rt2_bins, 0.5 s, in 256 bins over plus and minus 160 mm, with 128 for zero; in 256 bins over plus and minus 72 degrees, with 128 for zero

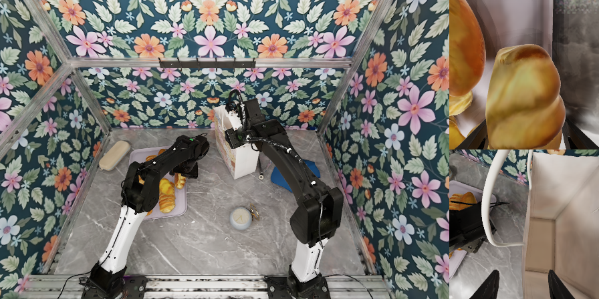R 457 -92 276, 59 35 -72, 51 -86 0, 50. L 442 138 27, 11 36 -92, 6 -93 -36, 74. Camera -105 -61 893, 63 0 -78, 0 -100 0

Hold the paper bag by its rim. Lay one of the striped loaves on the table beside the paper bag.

0 128 128 128 128 128 128 121 127 128 128 128 128 128 58
